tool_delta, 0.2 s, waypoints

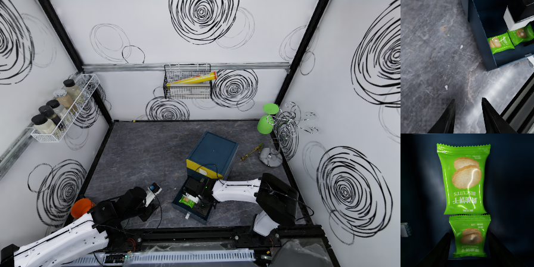R 17 861 295, -13 99 11, 47 -4 88, 55. L -203 804 284, 41 79 46, 74 0 -67, 40. Camera 884, 1 74 67, 100 -1 0

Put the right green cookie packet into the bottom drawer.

R500498477501499499501 L500500500500500500499
